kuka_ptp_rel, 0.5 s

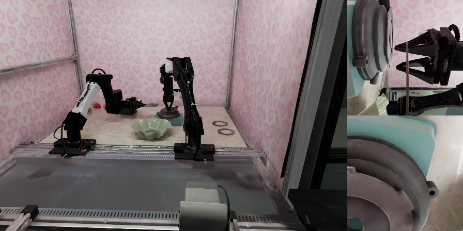R joints 25 122 108 -79 1 110, 363 -141 108, -5 -3 -100, -99 -8 6, 41. L joints -15 137 66 80 80 -100, 396 27 112, -7 -100 2, 2 2 100, 2. Camera -998 -292 536, 94 8 -33, 9 -100 0

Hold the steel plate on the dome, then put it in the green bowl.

R: PTP_REL {A1 0.95, A2 -3.29, A3 -7.91, A4 6.68, A5 1.32, A6 2.99}
R: GRIP(41.8)
L: GRIP(0.0)
